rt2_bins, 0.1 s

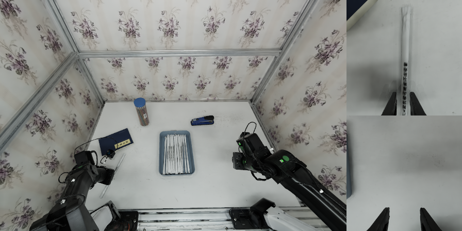R 204 -245 166, 46 -4 -89, -9 -100 0, 40. L 197 367 31, 35 -9 -93, -27 -96 0, 17. Camera -60 51 789, 65 -1 -76, -2 -100 0

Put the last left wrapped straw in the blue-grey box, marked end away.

0 128 128 128 128 128 128 142 128 128 128 127 128 128 209
